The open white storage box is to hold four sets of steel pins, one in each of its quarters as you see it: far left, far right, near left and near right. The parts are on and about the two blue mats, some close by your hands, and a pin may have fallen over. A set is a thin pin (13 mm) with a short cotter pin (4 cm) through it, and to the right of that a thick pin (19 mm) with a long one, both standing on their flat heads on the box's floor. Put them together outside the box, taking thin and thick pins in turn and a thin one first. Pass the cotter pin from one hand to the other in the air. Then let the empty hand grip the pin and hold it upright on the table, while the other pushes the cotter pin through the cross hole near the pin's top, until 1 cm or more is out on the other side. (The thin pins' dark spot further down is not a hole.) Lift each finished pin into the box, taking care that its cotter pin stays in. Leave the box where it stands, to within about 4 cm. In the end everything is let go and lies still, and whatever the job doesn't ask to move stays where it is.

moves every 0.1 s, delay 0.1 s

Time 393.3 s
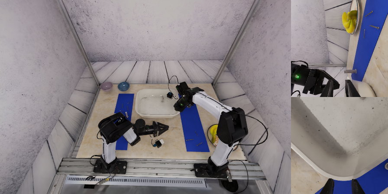C549 R554683381485595527563488577023 L533683344599505514495600499015

R518516458492481494500
R519517457492480493500
R517517460492481494500
R517519460492481494500
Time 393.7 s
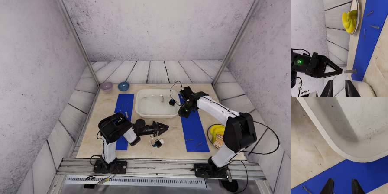C549 R560686370487597521549488587023 L533683344599505514495600499015

R517522459491480494500
R516522461491481494500
R516523462492481494500
R517524461492480494500
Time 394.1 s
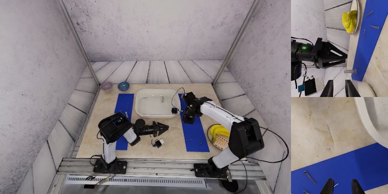C549 R565690360489598514532490594023 L533683344599505514495600499015

R516524462492482494500
R516525464493481494500
R516525466494481494500
R517525467494482493500
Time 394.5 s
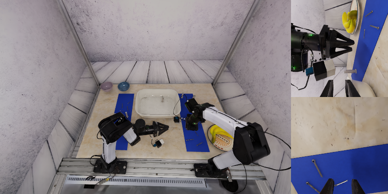C549 R569696349492599508516493599023 L533683344599505514495600499015

R513518476495487494500
R511516481495489495500
R510516482495490495500
R511517479495490495500
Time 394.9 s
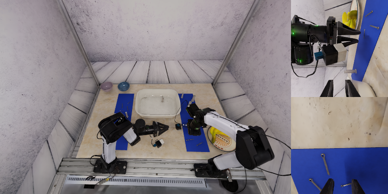C549 R572701343495600505503495600023 L533683344599505514495600499015

R511515480495491495500
R509513483495493496500
R508511485495494496500
R508511484495494496500
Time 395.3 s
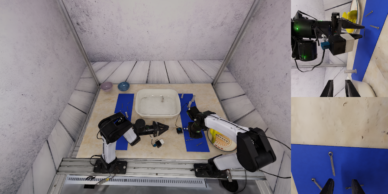C549 R574704340497600504496496600023 L533683344599505514495600499015

R508511483495494496500
R509511483495494496500
R508510485495496496500
R507509487495497497500
